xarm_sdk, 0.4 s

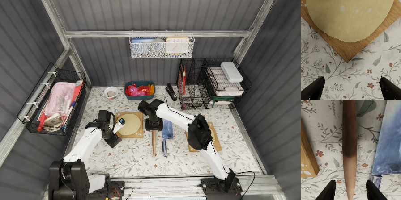R 305 37 64, -1 -1 -100, -3 -100 1, 45. L 259 294 81, 28 -1 -96, -69 -70 -19, 88. Camera -117 65 882, 63 -1 -77, -2 -100 -1
right.set_servo_cartesian([304.8, 36.8, 63.5, 179.3, 0.7, -1.5])
right.set_gripper_position(439)
left.set_servo_cartesian([259.1, 293.8, 81.4, -168.8, -11.6, -46.9])
left.set_gripper_position(850)

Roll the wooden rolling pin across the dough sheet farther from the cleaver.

right.set_servo_cartesian([306.8, 38.0, 36.2, 179.4, 0.6, -1.4])
right.set_gripper_position(433)
